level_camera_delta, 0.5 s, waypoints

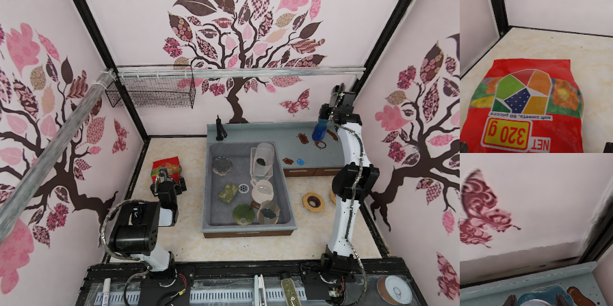R 470 602 779, 15 46 87, 99 0 -16, 29. L -301 799 505, -30 32 90, 95 4 30, 95. Camera 885, -1 77 64, 100 1 0

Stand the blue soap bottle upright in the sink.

R498454486508500499471 L500500500
